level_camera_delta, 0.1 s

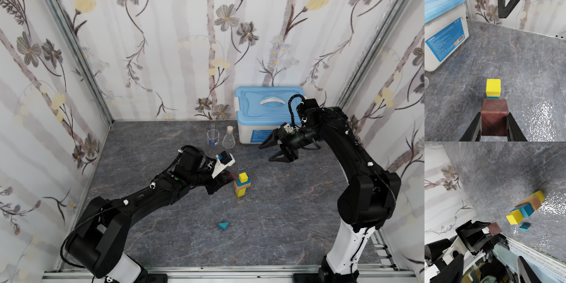R 190 657 491, -75 66 1, 62 71 -34, 58. L 58 727 437, 82 48 31, 36 -1 -93, 29. Camera 905, 0 77 63, 100 0 0

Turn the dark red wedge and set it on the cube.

R513501514492512494501 L503495504500500500493
